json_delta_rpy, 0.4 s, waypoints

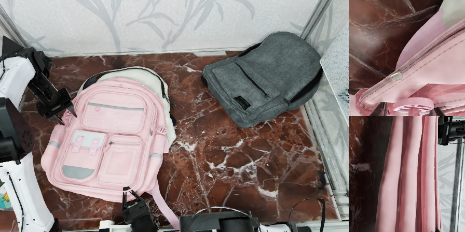R 143 114 65, 89 43 -13, 11 7 99, 42. L 397 335 76, -22 -21 -95, 55 -84 6, 42. Camera -7 -26 789, 48 0 -87, -4 -100 -2

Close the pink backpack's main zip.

{"right": {"position": {"x": 0.1, "y": 0.1, "z": 0.0}, "grip": 0.01}, "left": {"position": {"x": 8.2, "y": -2.8, "z": 12.4}, "rotation": {"roll": 0.6, "pitch": -8.8, "yaw": 19.9}, "grip": 0.46}}
